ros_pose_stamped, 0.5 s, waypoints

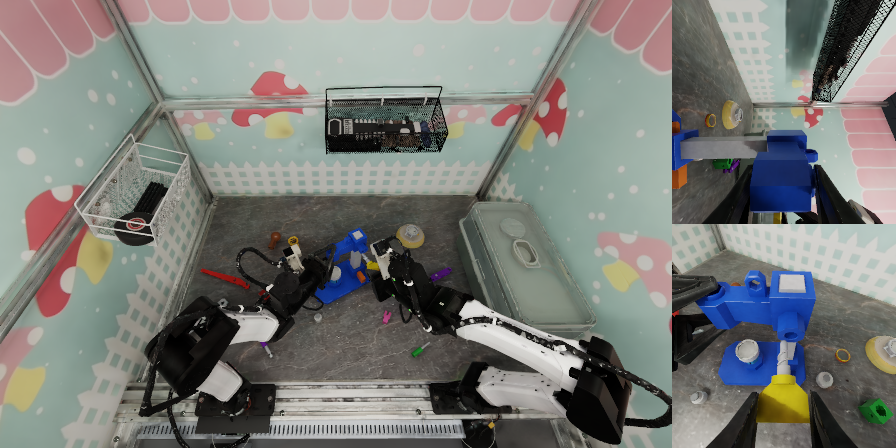R 282 -64 194, 75 40 -53, 49 -87 3, 37. L 333 55 194, 81 -59 3, -3 1 100, 42. Camera -115 47 883, 63 -1 -78, -1 -100 0
right_pose: {position: {x: 0.2819, y: -0.0640, z: 0.1940}, orientation: {x: -0.844, y: -0.227, z: -0.473, w: 0.112}}
right_gripper: {position: 0.0374}
left_pose: {position: {x: 0.3325, y: 0.0548, z: 0.1939}, orientation: {x: 0.622, y: 0.315, z: 0.326, w: 0.639}}
left_gripper: {position: 0.0425}

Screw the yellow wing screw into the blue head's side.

right_pose: {position: {x: 0.2789, y: -0.0725, z: 0.2042}, orientation: {x: -0.835, y: -0.215, z: -0.492, w: 0.123}}
right_gripper: {position: 0.0248}
left_pose: {position: {x: 0.3292, y: 0.0516, z: 0.1951}, orientation: {x: 0.623, y: 0.305, z: 0.321, w: 0.645}}
left_gripper: {position: 0.0268}
